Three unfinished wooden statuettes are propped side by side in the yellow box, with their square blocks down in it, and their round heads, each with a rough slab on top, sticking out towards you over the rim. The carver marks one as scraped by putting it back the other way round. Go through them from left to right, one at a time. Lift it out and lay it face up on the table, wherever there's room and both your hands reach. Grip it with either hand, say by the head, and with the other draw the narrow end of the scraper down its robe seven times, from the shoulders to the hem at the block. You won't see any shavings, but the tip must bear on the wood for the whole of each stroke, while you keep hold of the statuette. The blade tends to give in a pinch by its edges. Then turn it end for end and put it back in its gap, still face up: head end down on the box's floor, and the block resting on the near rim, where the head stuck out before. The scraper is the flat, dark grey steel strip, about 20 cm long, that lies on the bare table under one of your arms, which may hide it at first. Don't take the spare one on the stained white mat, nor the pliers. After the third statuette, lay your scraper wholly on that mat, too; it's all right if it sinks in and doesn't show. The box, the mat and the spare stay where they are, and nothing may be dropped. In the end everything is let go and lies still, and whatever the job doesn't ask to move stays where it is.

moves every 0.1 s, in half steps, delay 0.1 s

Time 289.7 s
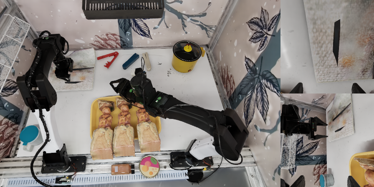C560 R472663355424536554543590501052 L402696391500600502499498600059

hold
hold
hold
hold
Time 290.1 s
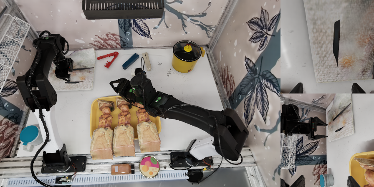C560 R472663355424536554543590501052 L402696391500600502499498600059

hold
hold
hold
hold
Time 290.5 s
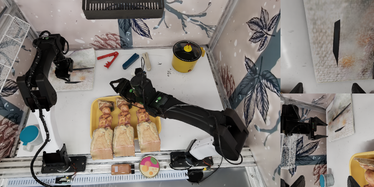C560 R472663355424536554543590501052 L402696391500600502499498600059

done
